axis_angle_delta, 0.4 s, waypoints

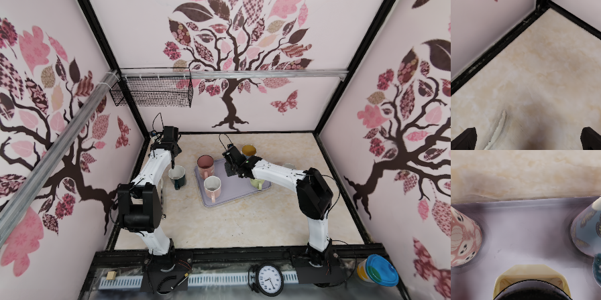R 397 20 108, 61 15 -78, 26 -96 2, 43. L 434 364 179, 52 47 -72, 67 -74 0, 93. Camera -138 75 877, 64 -2 -76, -3 -100 0

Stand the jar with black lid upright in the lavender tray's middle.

right position: 0.1 0.2 -4.9; rotation: 0.96 -0.28 -0.02 0.9; gripper: 2.6
left rotation: 0.74 0.59 -0.32 0.1; gripper: 9.4
